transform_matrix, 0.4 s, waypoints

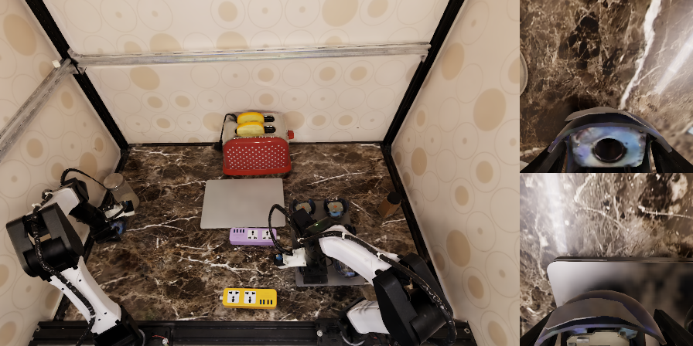R 176 -214 36, 1 0 -100, 100 -3 1, 86. L 351 453 20, 7 -16 -98, -90 -43 1, 80. Camera -110 -72 903, 61 0 -79, -4 -100 -3
right matrix: 0.026 1.000 0.009 0.176 1.000 -0.026 0.001 -0.214 0.001 0.009 -1.000 0.036; gripper: 0.086
left matrix: 0.424 -0.903 0.067 0.351 -0.888 -0.430 -0.162 0.453 0.175 0.010 -0.985 0.020; gripper: 0.080

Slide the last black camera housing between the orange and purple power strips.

right matrix: 0.029 1.000 -0.001 0.179 1.000 -0.029 -0.007 -0.230 -0.007 0.000 -1.000 0.086; gripper: 0.087
left matrix: 0.424 -0.903 0.067 0.351 -0.888 -0.430 -0.163 0.453 0.176 0.009 -0.984 0.020; gripper: 0.063
